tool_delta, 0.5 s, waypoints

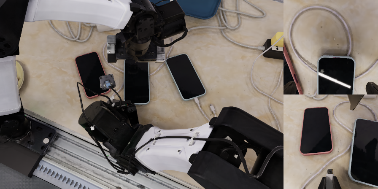R -80 645 297, -22 58 78, 97 1 26, 9. L -23 626 436, -9 94 32, 100 8 5, 93. Camera 702, 0 89 45, 100 0 0

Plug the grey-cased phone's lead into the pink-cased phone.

R491478530514497489491 L521428484501498485501
